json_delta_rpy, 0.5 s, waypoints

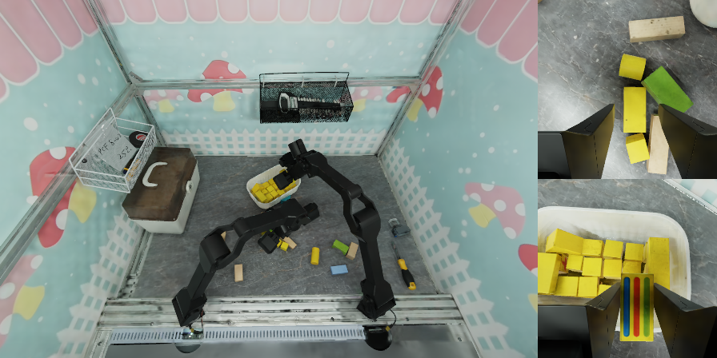R 501 -51 116, 43 30 -85, 60 -80 2, 24. L 252 17 74, 25 28 -93, 75 -67 0, 39. Camera -124 53 887, 62 -2 -78, -2 -100 1

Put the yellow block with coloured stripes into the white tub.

{"right": {"position": {"x": 19.8, "y": 10.2, "z": -9.3}, "rotation": {"roll": 0.1, "pitch": -0.5, "yaw": -2.0}, "grip": 0.16}, "left": {"position": {"x": -0.3, "y": 2.4, "z": -31.1}, "rotation": {"roll": 0.4, "pitch": 0.2, "yaw": 0.7}}}
